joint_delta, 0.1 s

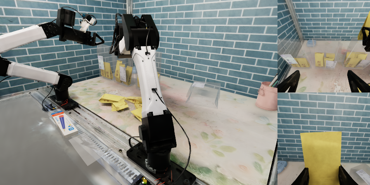R joints 60 125 95 42 59 -14, 415 113 297, 99 0 10, -1 -100 6, 50. L joints -3 26 41 -31 -3 -1, 235 301 292, 96 1 -27, 1 -100 0, 88. Camera -292 -502 377, 67 63 -39, 68 -73 0

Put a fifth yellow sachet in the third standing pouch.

R510514505528522518489 L500500500500500500501
